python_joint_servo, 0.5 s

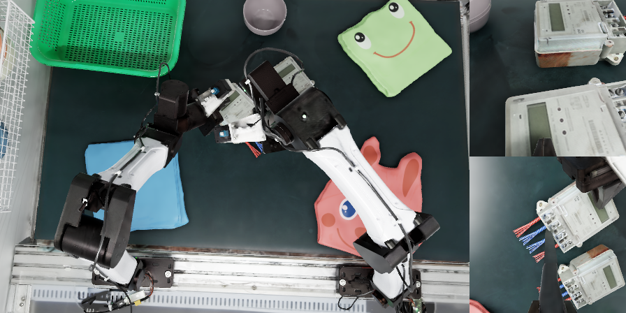R joints 41 125 133 -86 -2 -62, 339 4 203, 14 17 -98, 96 22 17, 18. L joints -16 112 56 15 31 26, 429 97 63, 48 -67 -56, -82 -58 -2, 0. Camera 175 59 940, 13 1 -99, 4 -100 0
right.servo_j([0.711, 2.179, 2.321, -1.492, -0.032, -1.075])
right.gripper.move(0.018)
left.servo_j([-0.272, 1.949, 0.970, 0.265, 0.539, 0.448])
left.gripper.move(0.000)

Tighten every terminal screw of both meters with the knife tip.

right.servo_j([0.708, 2.152, 2.315, -1.470, -0.032, -1.074])
right.gripper.move(0.000)
left.servo_j([-0.273, 1.953, 0.965, 0.236, 0.528, 0.445])
